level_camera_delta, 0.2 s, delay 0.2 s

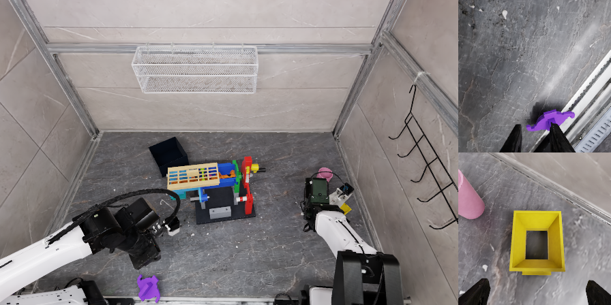R 341 784 399, 57 73 39, 56 0 -83, 89. L -215 741 247, 23 97 7, 56 -7 -82, 28. Camera 873, 0 76 65, 100 0 0

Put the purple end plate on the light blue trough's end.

R500500500500500500501 L474530457495480519499
